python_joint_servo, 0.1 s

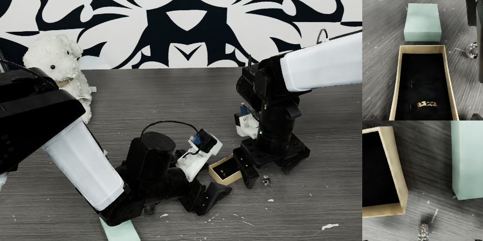R joints 25 109 72 -55 0 0, 306 -166 31, -1 -1 -100, 42 -91 1, 86. L joints -45 121 43 53 10 4, 313 -60 14, 49 -75 -44, -84 -55 1, 75. Camera -138 -25 570, 75 5 -66, 3 -100 -4
right.servo_j([0.434, 1.899, 1.264, -0.954, -0.001, 0.007])
right.gripper.move(0.086)
left.servo_j([-0.785, 2.107, 0.757, 0.924, 0.175, 0.070])
left.gripper.move(0.075)

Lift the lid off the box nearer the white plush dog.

right.servo_j([0.434, 1.896, 1.269, -0.961, -0.001, 0.007])
right.gripper.move(0.088)
left.servo_j([-0.785, 2.099, 0.758, 0.928, 0.175, 0.071])
left.gripper.move(0.076)
